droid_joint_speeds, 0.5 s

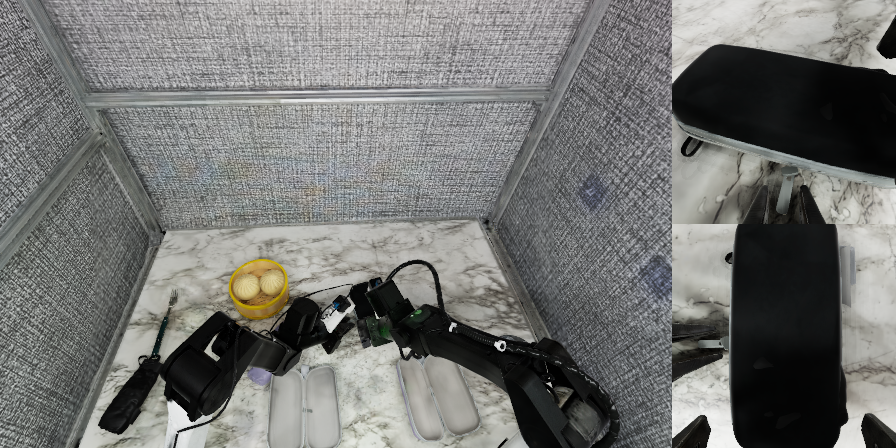R joints 32 95 57 -23 9 15, 338 -119 62, 48 12 -87, 25 -97 1, 92. L joints -35 123 53 40 22 11, 371 -40 18, 43 -78 -45, -87 -49 1, 18. Camera -64 19 864, 69 -4 -72, -5 -100 1

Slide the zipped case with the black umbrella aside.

[-0.01, 0.09, -0.04, 0.13, 0.00, 0.00, 0.00, 0.00, 0.00, 0.00, 0.00, 0.00, 0.00, 0.79]
